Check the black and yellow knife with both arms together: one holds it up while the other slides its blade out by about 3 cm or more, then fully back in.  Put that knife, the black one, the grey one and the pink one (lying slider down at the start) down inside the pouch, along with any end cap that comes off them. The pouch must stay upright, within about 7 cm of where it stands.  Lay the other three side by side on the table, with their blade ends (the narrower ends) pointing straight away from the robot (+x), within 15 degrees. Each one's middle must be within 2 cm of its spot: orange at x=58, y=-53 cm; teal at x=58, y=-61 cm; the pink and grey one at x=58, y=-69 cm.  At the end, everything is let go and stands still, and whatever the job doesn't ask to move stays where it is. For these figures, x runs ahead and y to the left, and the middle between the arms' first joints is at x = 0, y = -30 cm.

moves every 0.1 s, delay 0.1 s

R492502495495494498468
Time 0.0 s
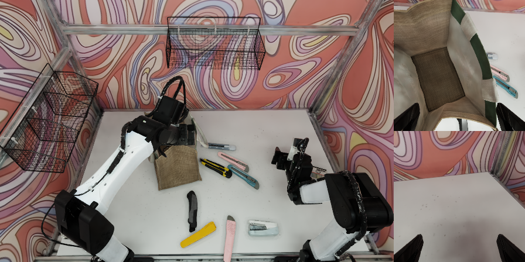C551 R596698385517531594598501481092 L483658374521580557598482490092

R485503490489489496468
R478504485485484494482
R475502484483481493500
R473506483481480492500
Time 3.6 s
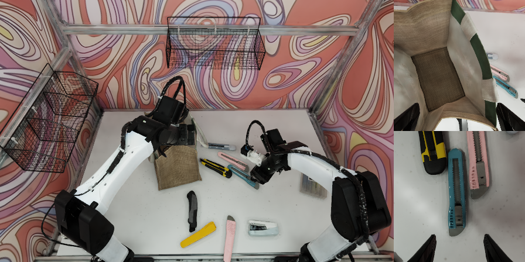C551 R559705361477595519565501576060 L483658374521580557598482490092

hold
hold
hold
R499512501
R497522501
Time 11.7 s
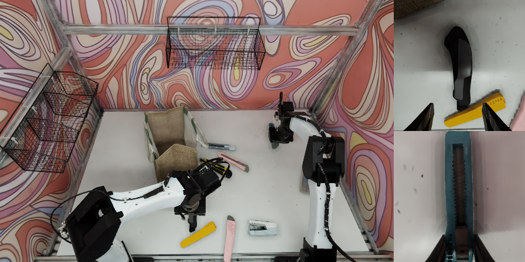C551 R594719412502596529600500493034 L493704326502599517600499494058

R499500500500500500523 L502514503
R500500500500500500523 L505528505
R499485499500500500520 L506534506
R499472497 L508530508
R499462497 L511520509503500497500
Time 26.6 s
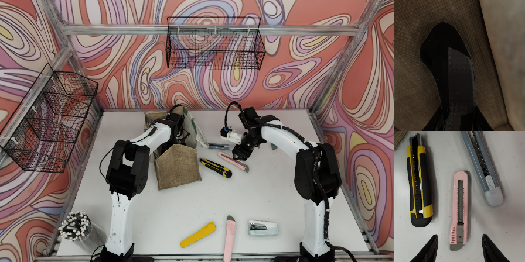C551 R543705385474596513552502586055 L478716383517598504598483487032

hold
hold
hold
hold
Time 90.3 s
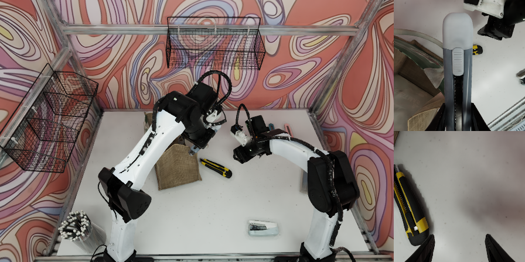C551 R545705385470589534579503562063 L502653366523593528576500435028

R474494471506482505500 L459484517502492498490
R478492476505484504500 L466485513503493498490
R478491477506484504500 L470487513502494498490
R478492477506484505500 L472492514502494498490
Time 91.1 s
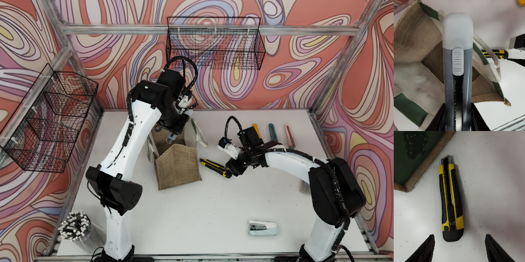C551 R532706373458586529560501580063 L480652378517593532588501452028

R497492493502496503500 L487502512500498498490
R498492493502496503500 L487502511500498499490
R498492494502497503500 L490501510500498499490
R499493494502497503500 L493500509
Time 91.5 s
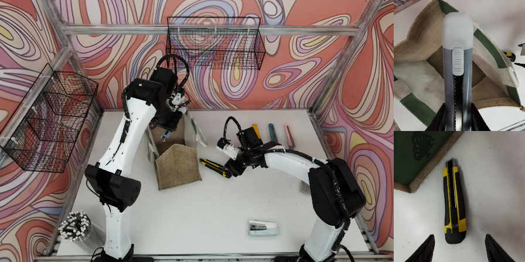C551 R532706372457585530558501581063 L476653382515593532590501456028

R498493495501497502500 L493500507500499498490
R498496497 L492499505
L492499505500499498490
L493499505
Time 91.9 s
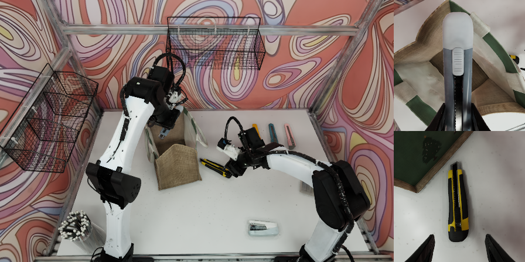C551 R531704371455584530556501583063 L473654384515593533591501458028

L496499504
L499499502
L500498500
L501497500
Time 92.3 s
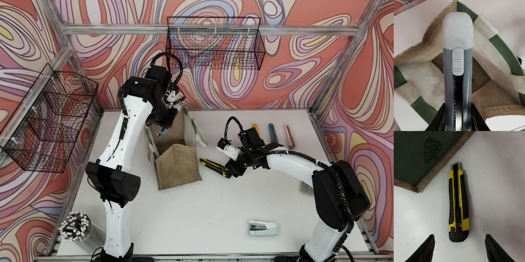C551 R531704371454584530556501583063 L472654385514593533591500459028

L500498500
L500498500
hold
hold
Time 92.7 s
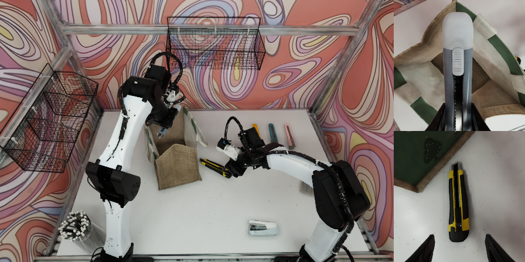C551 R531704371454584530556501583063 L472654385515593532591500458028

hold
hold
hold
hold
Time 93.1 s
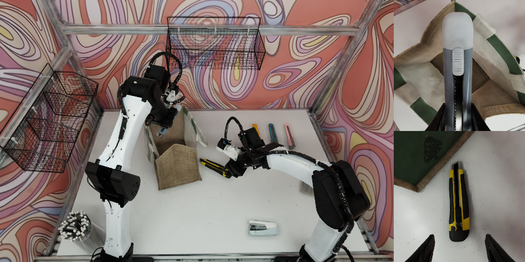C551 R531704371455584529556501583063 L472654385516593532590499457028

hold
L502514501496495502490
L504528502493492504490
L505540503490489506490
L505552504487487508490
L507555505487486509490
L507552504488485509490
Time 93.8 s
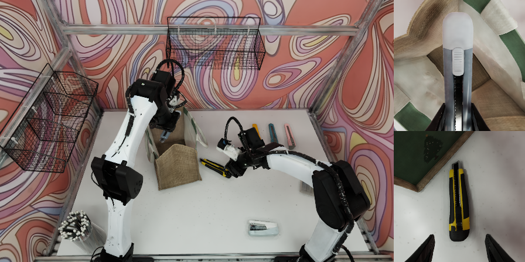C551 R531704371455584529556501583063 L473666386509597522594499466028

L505550503490486507490
L503549501491487506490
L502548500492489505490
L502549501496492503490
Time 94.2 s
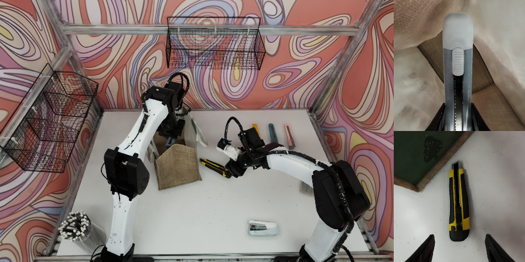C551 R531704371455584529556501583063 L475678386503599513597500476028

L503552501498495500490
L503549500500497498490
L505524504505498497490
L507510508508498495490
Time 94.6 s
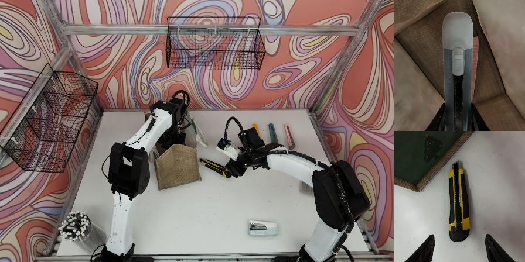C551 R531704371455584529556501583063 L474700384501600504598500480028

L507504508509498494490
L505506504507498495490
L503507501504498496490
L502505502504498496490
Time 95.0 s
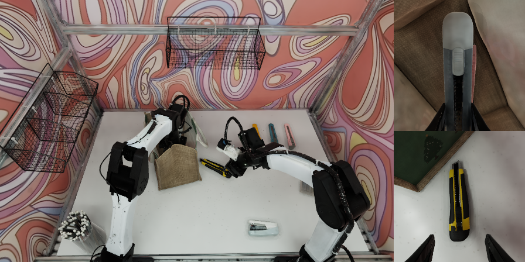C551 R531704371455584529556501583063 L476705385505600508598497480028

L501502501503498497490
L500502500503498498490
L500500499502499498490
L499502497
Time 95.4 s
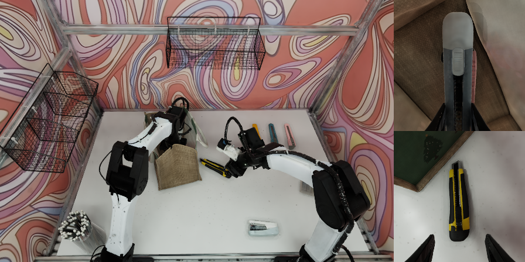C551 R531704371455584529556501583063 L477708387508599511598495480028

L499503495
L498503494
L498502492
L498501491
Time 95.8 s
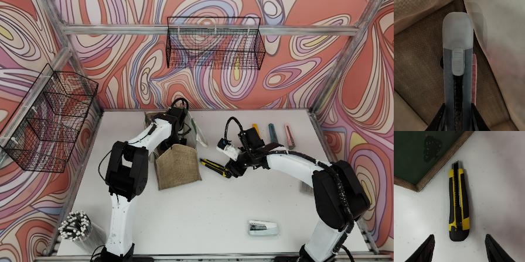C551 R531704371455584529556501583063 L477709388509599513598494480028

L498501491
L498500491
L498500490
L498500491
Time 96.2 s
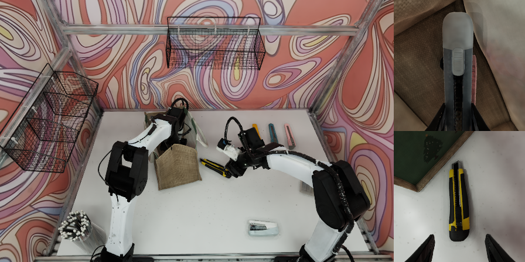C551 R531704371455584529556501583063 L477709388509599514598493480028

L498500492
L498500493
L499500494
L499500495
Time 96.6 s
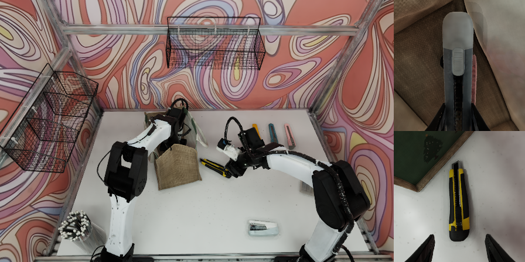C551 R531704371455584529556501583063 L477709387509599513598493480028

L499501496
L499501497
L500501498
hold
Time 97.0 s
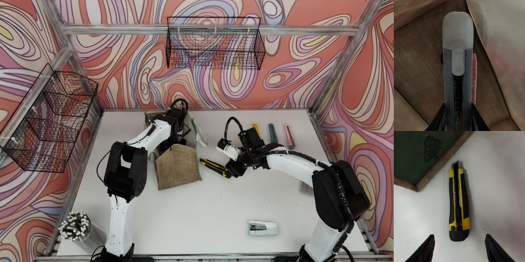C551 R531704371455584529556501583063 L476709387509599513598493481028

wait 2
R499505501 L500501499500500500517
R497510502 L500501499500500500517
R496513503 L499486500500500502515
R495517503 L501468506502500503500
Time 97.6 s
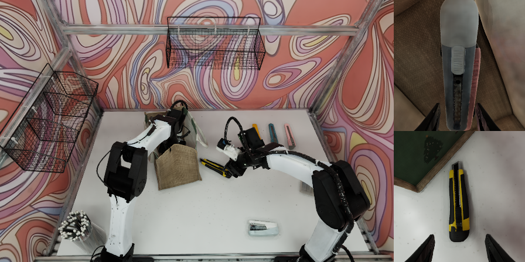C551 R531705371454584530556501583063 L475710383507599507598494481043

R496517502 L502457512505500503500
R497517502 L501450514506500504500
R497518502 L499453509503500506500
R498519501 L499457506502500507500
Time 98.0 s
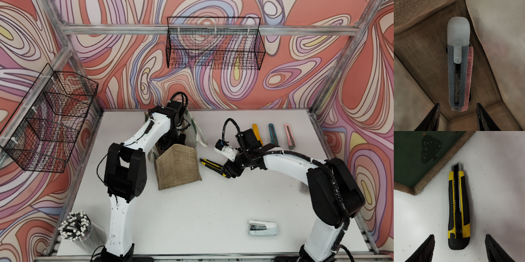C551 R529707373454584530555500583063 L476695385506599510598496482043

R498520500 L498460505502501507500
R499520499499502500500 L495468501501502507500
R499519500 L495474501500502507500
R499518499 L494471502504505504500
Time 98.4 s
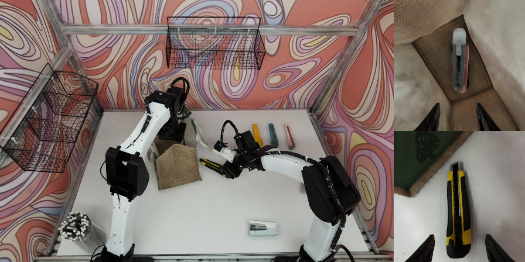C551 R528711373454584530555500583063 L475679385503599513598500481043

R499517500 L494468503509508501500
R500515500 L495473503510509500500
R500515499 L495461505514511497500
R501516499 L497451508518512495500
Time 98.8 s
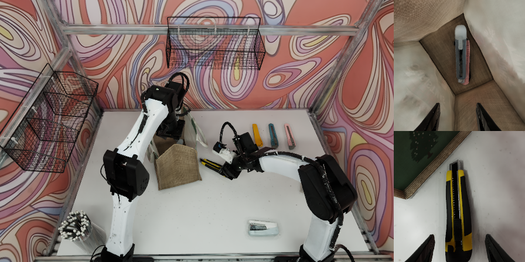C551 R528713374454583531556500583063 L474672383503599515597501475043

R501516498 L497452510518511494500
R501516497 L496457512517510494500
R501515497 L498463513516509495500
R501514497 L500467514515508495500
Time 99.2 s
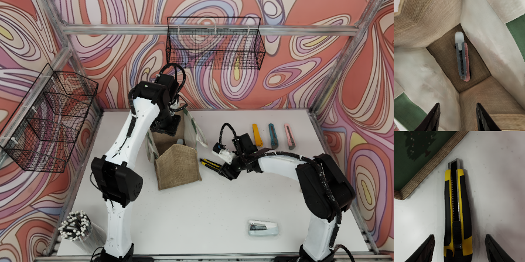C551 R527714374454583531556500583063 L472662382508597524595500467043

R501513498 L502468515515507495500
R502513497 L502469515515506495500
R502512497 L502470515514505495500
R502512497 L501472515514505496500
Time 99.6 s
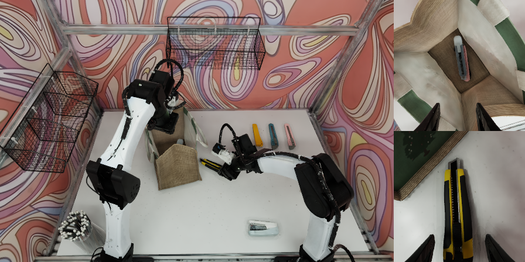C551 R527715374454583531556500583063 L472658382512596527593499463043

R502512497 L502473515513504496500
R502515497 L501477514512503497500
R501516497 L502480514511503497500
R500511499 L501483513510502497500
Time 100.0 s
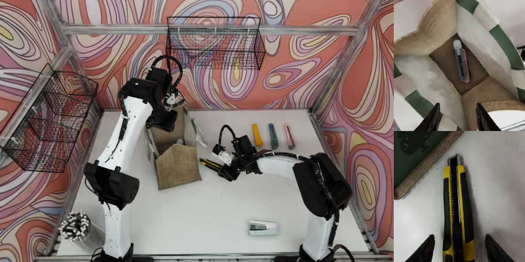C551 R527718373455584530556501583063 L472655382514595530592499461043

R499505500 L501483513510502497500
L501484514510502497500
L501484514510502497500
L502486513509501498500
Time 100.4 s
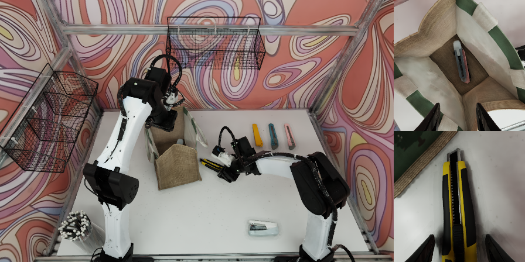C551 R527719373455584530556501583063 L471654383515594532592499460043

R501502499 L502489510507501498500
R501502499 L502493507505501499500
L502496504
L501498502
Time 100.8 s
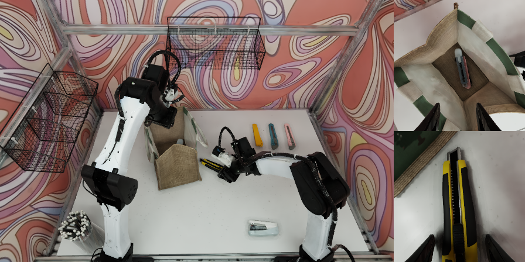C551 R527720373455584530557501582063 L472651385517591537591500459043

hold
hold
hold
L500502499
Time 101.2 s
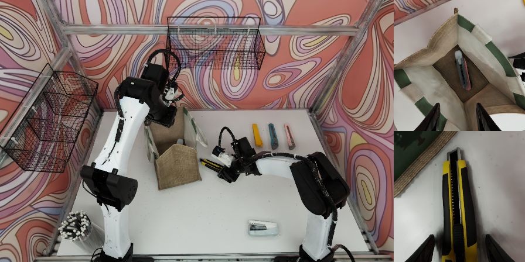C551 R527720373455584530557501582064 L472651385517591538591500459043

L500502499
L500502499
L500502499
L500502499
L500502499
L500502499
L500502499
L500502499
L500502499
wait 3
R500500500500500500460
R500500500500500500460
R500500500500500500460
R500500500500500500462
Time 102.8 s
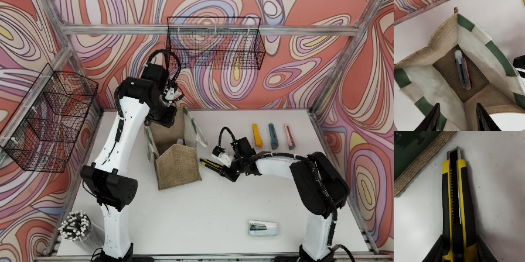C551 R527720373455584530557501582039 L472651385517591538591500459043

R500500500500500500462
R500500500500500500462
R505478497
R510457493
R519451483500495500490
R524448478502490501490
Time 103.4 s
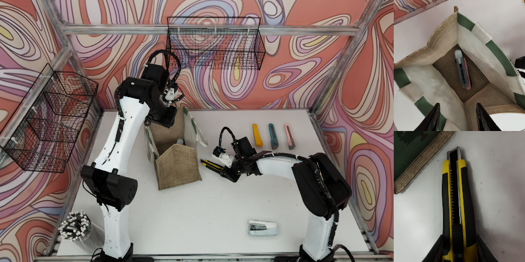C551 R529717371456585528557502582039 L472651385517591538591500459043

R521457481504489502490
R521475473502483501490
R520488468501477501490
R515491471501472501490
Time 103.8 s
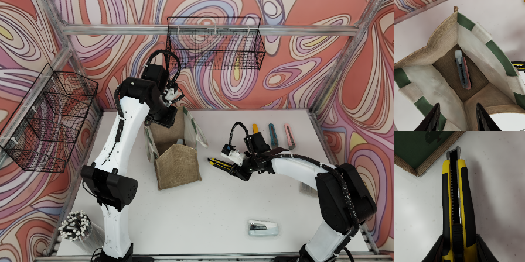C551 R538708364454585524547501588039 L472651385517591538591500459043

R508488479502470503490
R496486484503469504490
R488485485503468505490
R480489480502469505490
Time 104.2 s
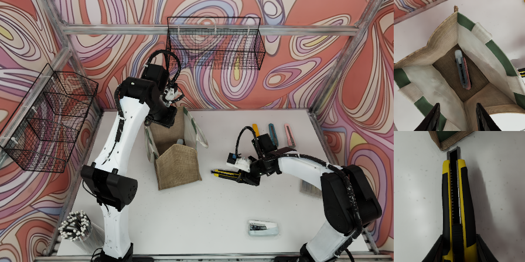C551 R540708359450586512524501597039 L472651385517591538591500459043

R476494472500469504490
R473497465499470504490
R470498464498471504490
R477495473499478505490
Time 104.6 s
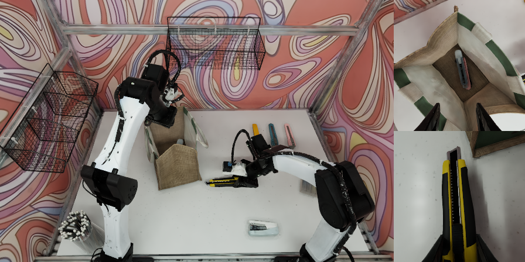C551 R534710352449586497497501600039 L472651385517591538591500459043

R483500483499486505490
R488503489500492505490
R490507491499494505490
R490509490499495504490
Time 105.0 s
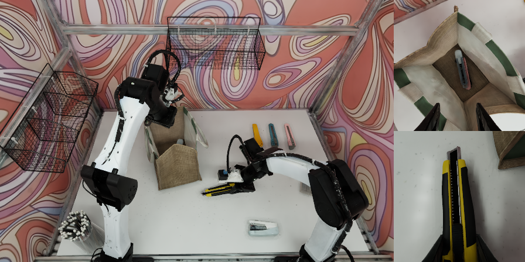C551 R531713348449585492487502599039 L472651385517591538591500459043

R491506492499496504490
R491501494499497504490
R492500495500497504490
R493501496499497504490
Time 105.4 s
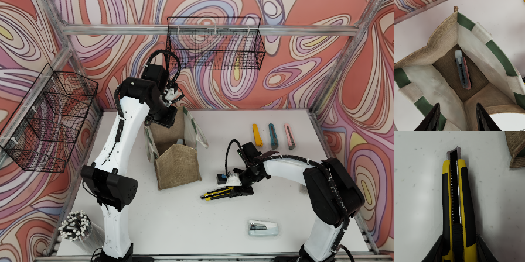C551 R530716347449585491486502599039 L472651385517591538591500459043

R494504495499498504490
R494505494498498504490
R494502494498498504490
R494498496498498504490
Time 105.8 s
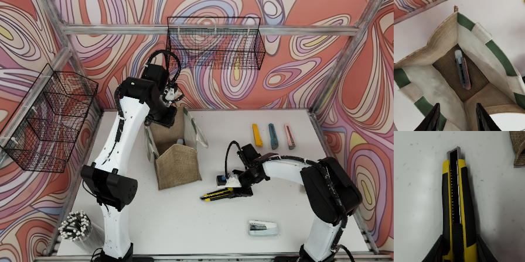C551 R530719347448585491486501599039 L472651385517591538591500459043

R495497495498498503490
R496497495498498503490
R496496495498498502490
R496496494498498502490
R496496495498498502490
R496496496499498502490
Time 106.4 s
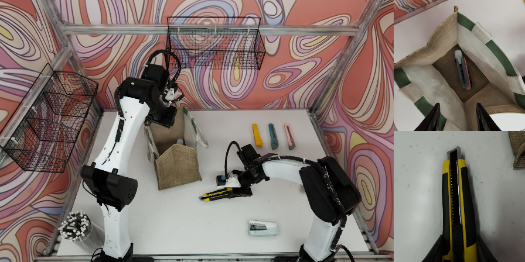C551 R529719347447584491485501599039 L472651385517591538591500459043

R498497497
R499498498
R499498499
hold
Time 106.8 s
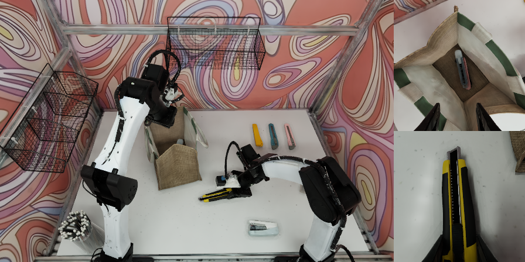C551 R529719346446583489484502599039 L472651385517591538591500459043

hold
R500498501
R500498502
R500498502
R500498502
R500498502
R500498502
R500498502
R500498502
R500499502
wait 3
R500499501500500500522 L507499488501503500516
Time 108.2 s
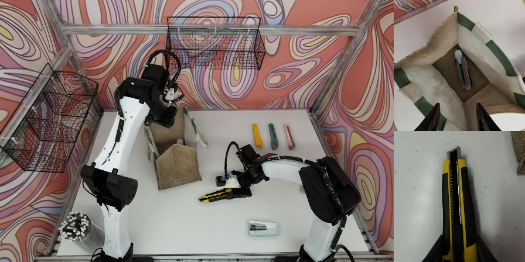C551 R529719346446584489484502599039 L472651385517591538591500459043

R500499501500500500522 L515499475502507500516
R500499501500500500520 L522496465504511499509
R501501499 L520486476508509498500
R505487498 L520483480510510497500
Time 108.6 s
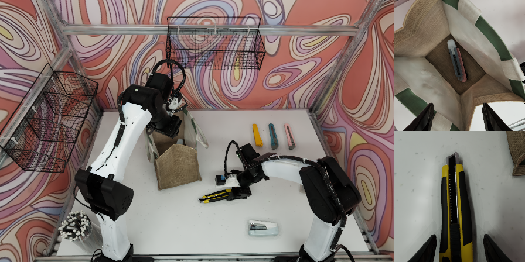C551 R528718346445583490483501599059 L476654374518593533588500452059

R507473499 L520487480509510498500
R509459500 L523494472507512499500
R508466501 L520493480506510499500
R513475488499504500500 L520494480508511498500
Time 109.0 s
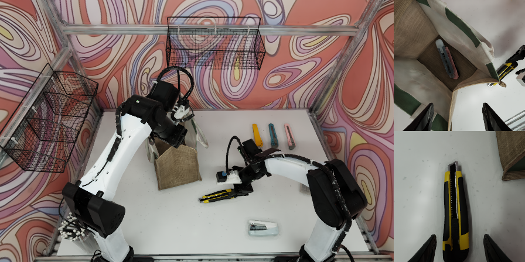C551 R529707348444583492483498599059 L482653365523591535582501443059

R518485476496507500500 L521498478508512498500
R521486469496509501500 L524503471507514499500
R520488465496513502500 L528507472508515497500
R518493461496516503500 L527512478507515495500
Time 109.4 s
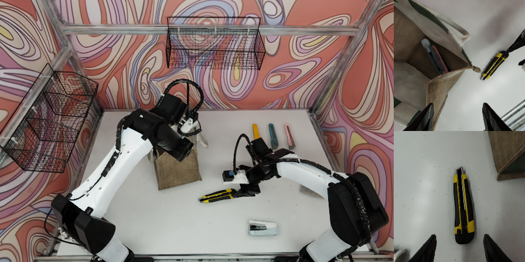C551 R534701341442581496489497599059 L488655355528590534574502433059

R516498459495518504500 L525519482506514494500
R514498462496519504500 L526524488506514493500
R511497465498520505500 L527527491506514492500
R510497465498520504500 L528528494506514491500
